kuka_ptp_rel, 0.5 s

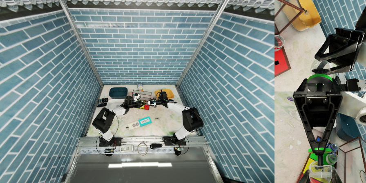R joints 16 96 57 -8 -56 -74, 334 -60 150, 13 90 -41, 87 9 49, 30. L joints -30 99 48 30 44 -46, 323 -17 158, 24 -93 -26, -43 -35 84, 33. Camera -107 61 891, 63 -1 -77, -1 -100 1

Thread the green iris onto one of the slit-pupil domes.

R: PTP_REL {A1 0.00, A2 0.01, A3 -0.03, A4 -0.06, A5 0.12, A6 0.00}
R: GRIP(19.2)
L: PTP_REL {A1 -0.84, A2 1.31, A3 1.00, A4 0.56, A5 -0.80, A6 -0.39}
L: GRIP(23.0)
